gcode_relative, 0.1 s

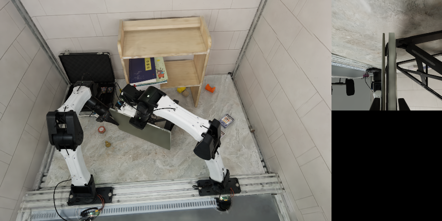R 249 56 241, 20 27 -94, -88 47 -5, 16. L 317 175 149, -28 -64 -72, 88 -46 6, 18. Camera -182 -38 956, 56 -4 -83, -7 -100 0

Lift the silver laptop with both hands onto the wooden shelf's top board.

T1 G91 G1 X2.2 Y-1.3 Z-6.9 A0.5 B0.8 C0.2 S0.0
T2 G91 G1 X1.2 Y-0.4 Z-6.8 A0.5 B0.9 C0.0 S0.0
